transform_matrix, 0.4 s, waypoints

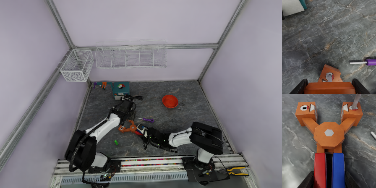R 200 67 27, 48 66 -58, 81 -58 1, 41. L 324 149 101, 52 -14 -84, -29 -96 -2, 65. Camera -106 77 873, 63 -2 -78, -3 -100 0
right matrix: 0.328 0.815 0.478 0.200 0.477 -0.580 0.661 0.067 0.816 0.011 -0.578 0.027; gripper: 0.041
left matrix: 0.805 -0.289 0.518 0.324 -0.253 -0.957 -0.141 0.149 0.536 -0.017 -0.844 0.101; gripper: 0.065

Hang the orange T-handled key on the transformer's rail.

right matrix: 0.350 0.792 0.499 0.198 0.458 -0.610 0.646 0.080 0.817 0.003 -0.577 0.027; gripper: 0.000
left matrix: 0.841 0.137 0.523 0.324 0.098 -0.990 0.101 0.158 0.532 -0.034 -0.846 0.103; gripper: 0.050
